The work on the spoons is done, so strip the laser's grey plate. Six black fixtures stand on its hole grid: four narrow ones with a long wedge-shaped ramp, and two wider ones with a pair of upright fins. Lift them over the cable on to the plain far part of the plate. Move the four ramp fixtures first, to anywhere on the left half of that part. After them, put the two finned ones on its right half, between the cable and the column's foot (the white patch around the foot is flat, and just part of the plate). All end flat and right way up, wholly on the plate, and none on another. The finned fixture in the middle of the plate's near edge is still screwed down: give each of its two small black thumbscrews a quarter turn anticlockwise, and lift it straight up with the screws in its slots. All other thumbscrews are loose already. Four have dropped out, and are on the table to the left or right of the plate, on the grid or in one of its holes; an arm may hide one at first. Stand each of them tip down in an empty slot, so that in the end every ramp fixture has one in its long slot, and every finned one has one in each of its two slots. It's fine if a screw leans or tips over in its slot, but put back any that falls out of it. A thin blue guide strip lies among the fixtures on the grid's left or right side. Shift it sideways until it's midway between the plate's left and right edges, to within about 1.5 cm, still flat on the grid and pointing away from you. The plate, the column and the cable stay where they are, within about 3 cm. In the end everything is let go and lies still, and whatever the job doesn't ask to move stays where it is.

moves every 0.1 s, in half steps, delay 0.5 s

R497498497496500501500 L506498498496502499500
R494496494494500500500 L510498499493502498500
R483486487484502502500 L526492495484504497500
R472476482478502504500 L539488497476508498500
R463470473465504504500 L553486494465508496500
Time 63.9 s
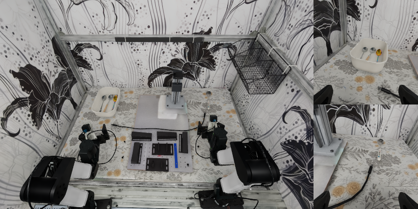C549 R572691379503526597600492499091 L414682368482510598598493518091

R462480465453508504500 L557498488449508495500
R462496452439510502500 L561518481437508497500
R465510442430512501500 L558532473430506499500
R469516435426512501500 L556540467426506501500
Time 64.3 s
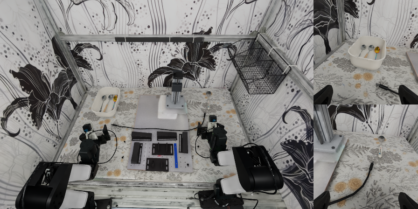C549 R569689377501530595600493501091 L418680367486514598599494515091

R471512430428514500500 L555534464427504503500
R472504427430512501500 L552526462429504504500
R472502427432512501500 L552524462432504505500
R472498425432512499500 L551520459432504505500
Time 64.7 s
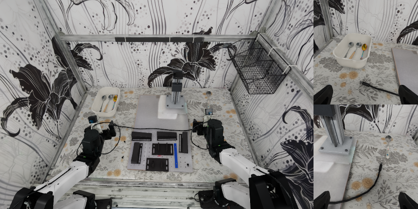C549 R560680375499546589600496503091 L431673368496531595600493507091

R470492426434510500500 L555516457434506504500
R467488425436510499500 L558510454434506504500
R466486423437508501500 L557508452436508506500
R479494435451506500500 L533512456451504505500
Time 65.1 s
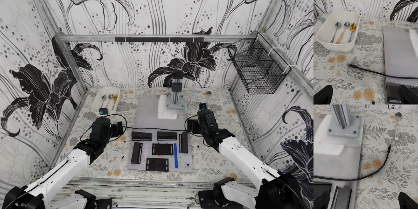C549 R552676368500570571600499502091 L442672367501558581600495502091

R488496441460506499500 L527512457453502506500
R494498447466506499500 L523508458458502506500
R487490458471504502500 L531498468462502505500
R489490468477502502500 L523500469470502504500
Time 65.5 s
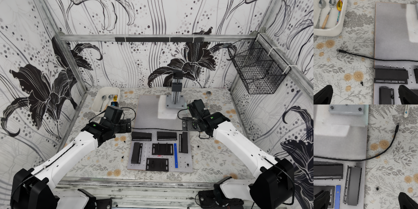C549 R544672362501587549600500499091 L454671365504578562600497497091

R493492473483500500500 L514502468472500504500
R494494477487500500500 L511502471474500505500
R493494481489500500500 L513500476476500504500
R495492485490500501500 L514500478478500504500
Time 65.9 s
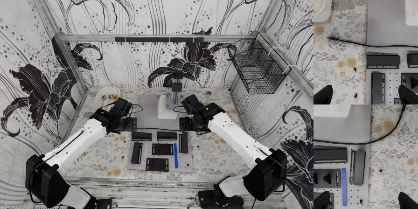C549 R542671357501594534600500497091 L461671362505589546600498494091

R493490487492500501500 L510500480480500503500
R496492489494500500500 L510498480480500505500
R497492491 L510498480482500504500
R497494491 L506500481484500503500
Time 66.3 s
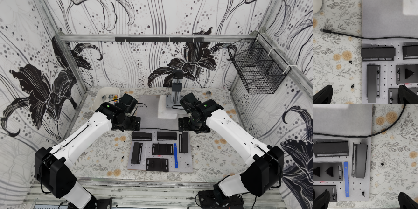C549 R541671354501596528600500497091 L464671360504593537600498493091

R497494492 L500502483489498504500
R497494492 L495502485491498503500
R497494492 L496500489492498503500
R498494494 L497500491494498502500
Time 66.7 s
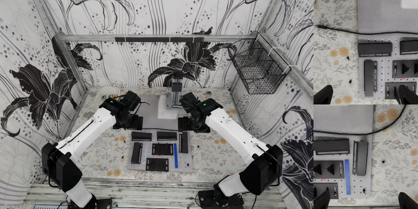C549 R540671354501596527600500496091 L466670359504595531600498492091

R500498494 L497500492
R501500497 L497502492
L498502494
hold
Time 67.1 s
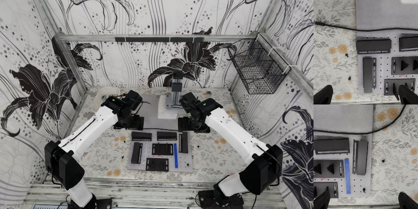C549 R540670353501597526600500496091 L467670358504596527600498491091

hold
hold
hold
hold
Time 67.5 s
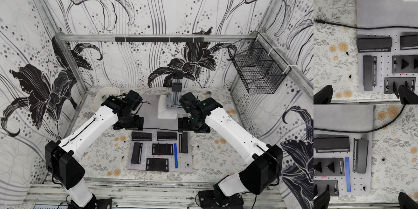C549 R540670353501597525600500496091 L466670357503597526600499492091

L501504497504500501500
L501510496506500500500
L502528487516500498500
L496538478525498500500
L498542471541498496500
L503540480554496491500
L506524498548494492500
